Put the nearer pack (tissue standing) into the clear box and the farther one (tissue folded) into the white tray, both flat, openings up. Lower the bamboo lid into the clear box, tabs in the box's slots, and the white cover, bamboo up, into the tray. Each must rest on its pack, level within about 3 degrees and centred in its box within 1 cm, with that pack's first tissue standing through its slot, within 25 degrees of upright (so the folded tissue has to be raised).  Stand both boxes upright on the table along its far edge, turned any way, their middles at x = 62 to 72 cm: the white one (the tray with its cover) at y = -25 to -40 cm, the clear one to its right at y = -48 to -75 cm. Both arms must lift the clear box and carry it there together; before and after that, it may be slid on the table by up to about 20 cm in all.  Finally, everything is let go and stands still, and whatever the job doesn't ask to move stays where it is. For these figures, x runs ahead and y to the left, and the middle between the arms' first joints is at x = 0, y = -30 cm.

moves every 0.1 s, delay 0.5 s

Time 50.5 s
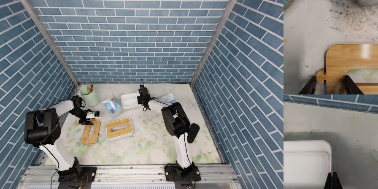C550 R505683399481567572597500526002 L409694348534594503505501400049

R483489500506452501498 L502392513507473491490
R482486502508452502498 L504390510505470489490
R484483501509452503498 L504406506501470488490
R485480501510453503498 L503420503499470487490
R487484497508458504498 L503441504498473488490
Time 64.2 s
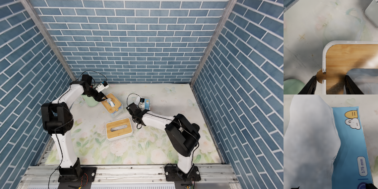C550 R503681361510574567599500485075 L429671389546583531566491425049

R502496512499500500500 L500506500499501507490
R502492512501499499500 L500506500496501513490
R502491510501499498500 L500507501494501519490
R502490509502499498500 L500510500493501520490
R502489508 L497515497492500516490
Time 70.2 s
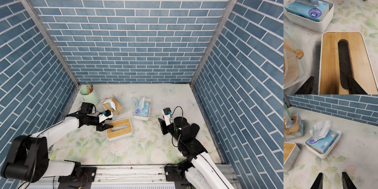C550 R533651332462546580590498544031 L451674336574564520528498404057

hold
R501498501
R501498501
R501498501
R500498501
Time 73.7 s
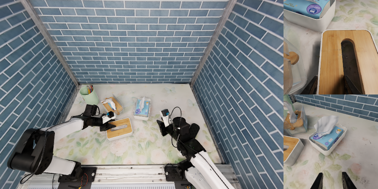C550 R531655331458549577588499548031 L455681338574563521528500404044

L503450504503496500490
L508432508504494498490
L516408511504488495490
L519397510501483494490
L520392508497479493490
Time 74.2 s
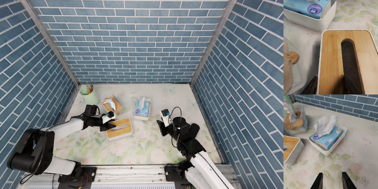C550 R531655331458549577588499548031 L454681338573564522529500404044

L518394508495476492490
L516401508492474492490
L514407508490473493490
L517420513490470493490
L520436518489468493490
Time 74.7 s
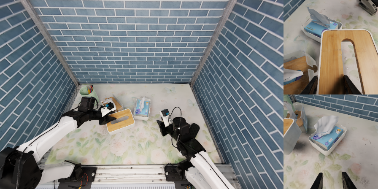C550 R531655331458549577588499548031 L460649342570561536541507409044

L519471520487469495490
L515494523487470496490
L513511526489471497490
L515513528492473497490
L519510530496475496490
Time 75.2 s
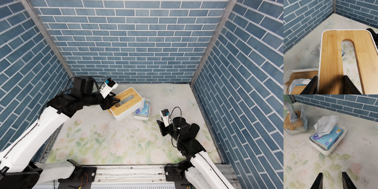C550 R531655331458549577588499548031 L471612347562558553565500424044

L521506531500476495490
L522503532502477494490
L523500533503477493490
L524496534505478491490
L524494534506478491490
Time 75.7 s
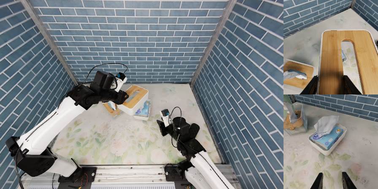C550 R531655331458549577588499548031 L480620354543570557585491448044

L521501531504479493490
L520507529503480495490
L511503520503485496490
L503497512503489497490
L498487507504493496490
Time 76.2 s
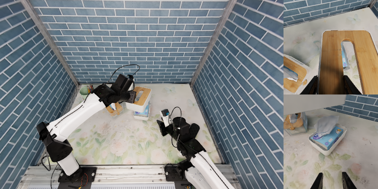C550 R531655331458549577588499548031 L489631362528574562595490469044

L499480507506495496490
L500480507506496496490
L501480507506497496490
L501483506505498496490
L502488504504499497490
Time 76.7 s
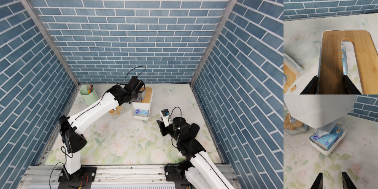C550 R531655331458549577588499548031 L494638368519575564598489484044

L502492503502500498490
L502494502
L502495501
hold
hold
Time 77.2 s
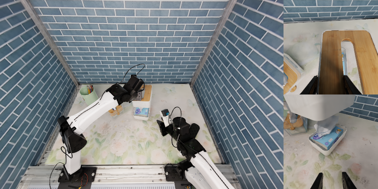C550 R531655331458549577588499548031 L493635369518572567598488486044

hold
L500514501500500500490
L500527501
L500541501501500500490
L499539501
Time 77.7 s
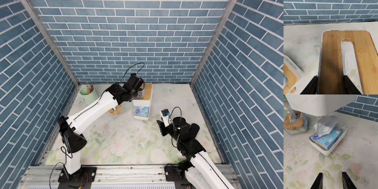C550 R531655331458549577588499548031 L494633369519571568598487486044

L501518503505499496490
L503506505507499495490
L503500505507499494490
L501499503506499495490
L500503501504500497490
L500504500503500498490
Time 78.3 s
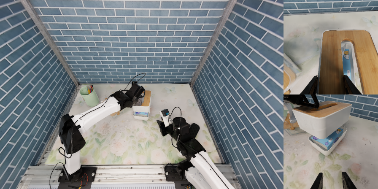C550 R531655331458549577588499548031 L493653369516575565599491487044

L499504499503500498490
L498503499
L498500499
L499498499
L499498499
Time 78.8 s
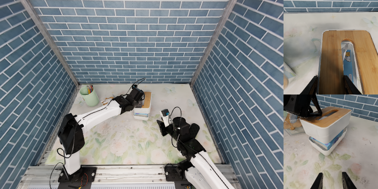C550 R531655331458549577588499548031 L494657370518571568598488487044

L498502498
L497504497
L497502498
L498499498
L498497498
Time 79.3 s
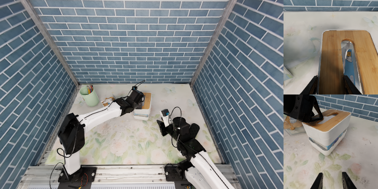C550 R531655331458549577588499548031 L495660371519570569598487487044

L498497498
L497498497
L497498497
L497497497
L499495498
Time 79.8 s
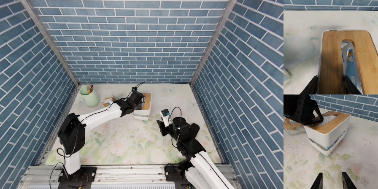C550 R531655331458549577588499548031 L494662371519569569598486486044

L499494499
L500496499
hold
L500502500
L500503500
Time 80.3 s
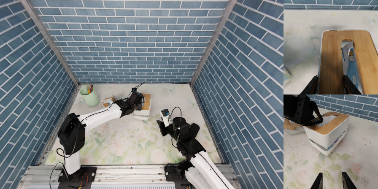C550 R531655331458549577588499548031 L494662370519570569598487487044

L500503500
L500503500
L500503500
L500503500
L500502500
L500502500
L500502500
L500508499
L500514499
L499516500
L500513503
L499508507
L498505510
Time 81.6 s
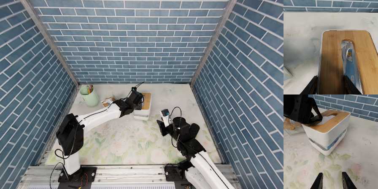C550 R531655331458549577588499548031 L494661370519569570598486487044

L497505511
L496506512
L495509511
L496511510
L499516507
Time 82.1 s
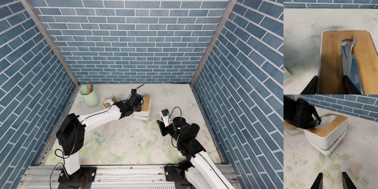C550 R531655331458549577588499548031 L493665369519569570598487486044

L500520505
L500524505
L500525504
L501527504500500503490
L502526503502500506490
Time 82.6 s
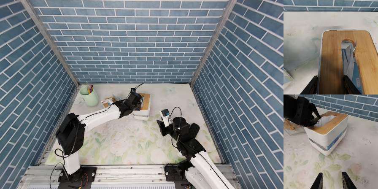C550 R531655331458549577588499548031 L492664371519568571598487486044

L502523503504500507490
L501521503505499508490
L501519502505499508490
L502518502505499508490
L502519502505499508490
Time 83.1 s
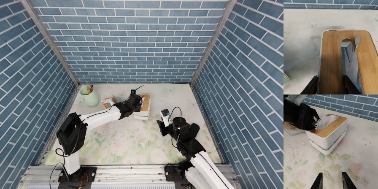C550 R531655331458549577588499548031 L492669371519568571598487485044

L501517502503499506490
L500514503502499504490
L499512503
L499511503
L499512503
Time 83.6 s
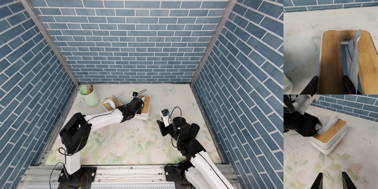C550 R531655331458549577588499548031 L493672371515564575599496484044

L499511502
L499510502
L499508501
L499504501
hold
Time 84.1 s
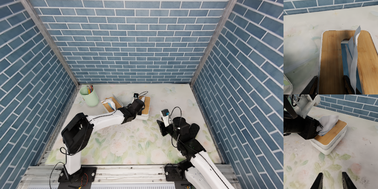C550 R531655331458549577588499548031 L493673371513563577599499484044

hold
hold
L502492510501501499490
L504484520502501498490
L506479536503503498490
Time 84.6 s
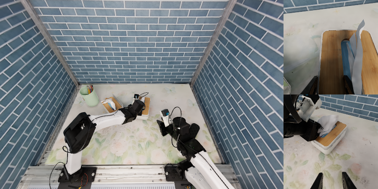C550 R531655331458549577588499548031 L493676371512563576599500485044

L506474550503504496490
L499476558503505497490
L493481559502507498490
L485490553500508500490
L480496548499509501490
L475499543498509501490
L471499541498509501490
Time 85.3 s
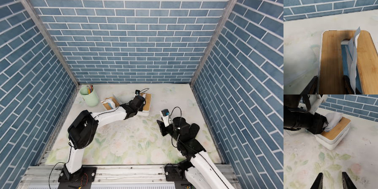C550 R531655331458549577588499548031 L495671384514560579599499483044

L469498539498509501490
L467496539499509500490
L468497537499509500490
L470498536499509500490
L478501527498509500490
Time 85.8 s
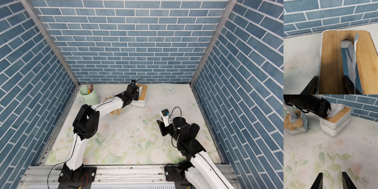C550 R531655331458549577588499548031 L485670405517559579598500479044

L484503520498508500490
L494503509497507499490
L502501505497506499490
L500503499497505499490
L495506495496504499490
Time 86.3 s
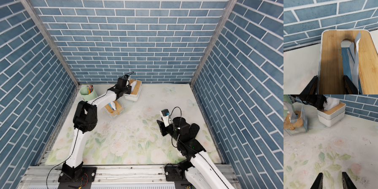C550 R531655331458549577588499548031 L470671421520559578597501475044

R485492505 L492505495497504498514
R470484509501498500500 L491502496497504498508
R444476515500497500500 L494496497498503498507
R430472521499498500500 L497493497498503498500
R421470525498499500500 L498479495502503497500
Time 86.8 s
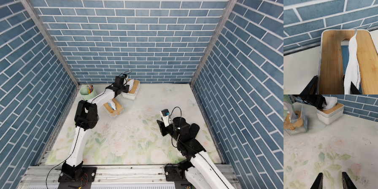C550 R531655331458549577588499548031 L468675423520562576596503472044

R421469527498500500500 L496465494505503496500
R422472525498500500500 L494456490506503496500
R421475522497500500500 L492448487507503496500
R428489517495499497500 L489442481507503496500
R435500513493499495500 L487441474506503496500
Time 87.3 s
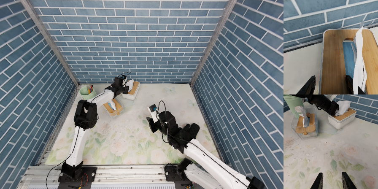C550 R507648336452554569582499557031 L466677423521563575596502471052

R455515507492499493500 L482433460506505496500
R470525503492499492500 L477426449507507496500
R482530500492499491500 L465427451504517498491
R483528500493499492500 L456430458501526500491
R481524500495499493500 L451448467497532503488
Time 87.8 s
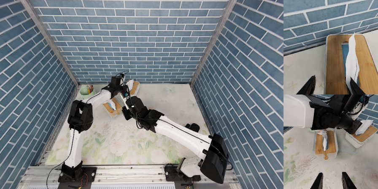C550 R472635346448554566579502561031 L463666417522558578596502471052

R480522499495499494500 L454470466492536506492
R480523500496499494500 L472499464489535505493
R480524501496499495500 L487519462487534503500
R481525501496499495500 L498544464486528501500
R481525501496499495500 L503554469486524499500
